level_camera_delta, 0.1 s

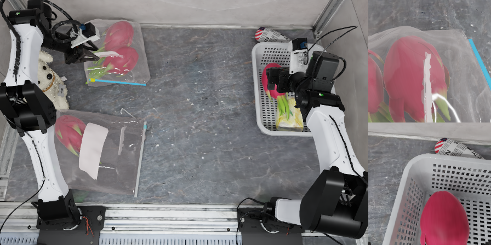R 312 715 469, -9 61 79, 99 1 11, 92. L -291 764 565, 68 71 18, 18 8 -98, 34. Camera 909, 1 92 38, 100 -1 0

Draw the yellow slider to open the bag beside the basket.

R500500500500500500501 L510504503501500501501
